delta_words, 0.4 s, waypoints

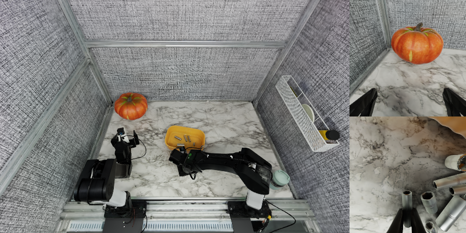R 68 853 302, -3 98 21, 97 -3 25, 11. L -284 748 475, -23 18 96, 97 0 24, 92. Camera 872, 0 78 63, 100 0 0

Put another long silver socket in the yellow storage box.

R right 8 up 90 away 37 tipaway 4 cw 4 tipleft 2 close 11 L right 0
